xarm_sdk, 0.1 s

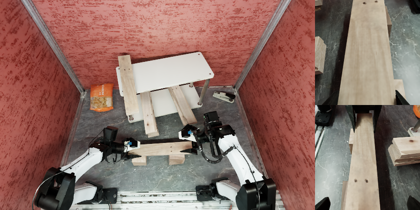R 212 -134 205, 6 81 -58, 100 0 10, 92. L 208 91 111, 6 -84 -53, -100 -2 -8, 61. Camera -99 -18 1005, 56 0 -83, -3 -100 -2
right.set_servo_cartesian([211.7, -134.3, 205.3, 170.4, -53.8, 97.7])
right.set_gripper_position(840)
left.set_servo_cartesian([207.5, 90.7, 110.6, -171.5, -57.5, -96.2])
left.set_gripper_position(558)

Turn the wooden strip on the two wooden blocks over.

right.set_servo_cartesian([198.5, -132.2, 182.0, 181.8, -56.3, 89.0])
right.set_gripper_position(850)
left.set_servo_cartesian([193.0, 91.5, 96.6, -182.3, -56.5, -88.6])
left.set_gripper_position(426)
